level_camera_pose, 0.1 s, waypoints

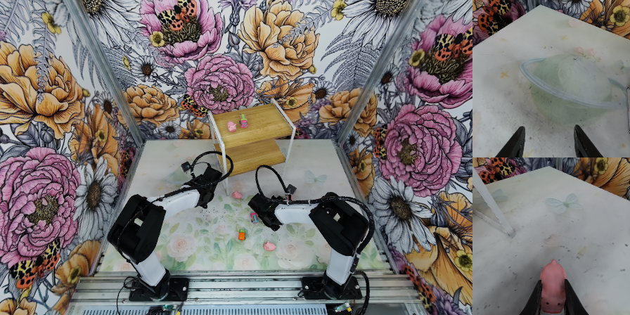R 231 831 452, 56 48 68, 77 1 -64, 23. L -193 782 509, -48 59 65, 80 -1 60, 46. Camera 893, 1 77 64, 100 -1 0
R558708363556548568577501436023 L452696377452559565580499560046

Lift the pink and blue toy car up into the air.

R555695363545550574586500448018 L461698369455557569584501554042
